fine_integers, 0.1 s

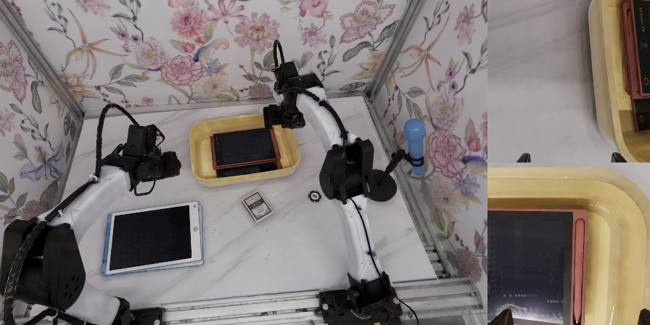R 529 -164 114, 29 14 -95, 6 -99 -13, 76. L 399 179 124, 53 -21 -82, 0 -97 25, 49. Camera -84 -14 847, 55 -3 -84, -8 -100 -2
52945,-16384,11362,-29683,-644,-4522,7643,39943,17940,12374,27851,1074,8010,4950

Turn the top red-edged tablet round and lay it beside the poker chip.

53667,-14977,12805,-29588,-171,-5621,7748,43073,14591,12787,28300,1825,8160,5031
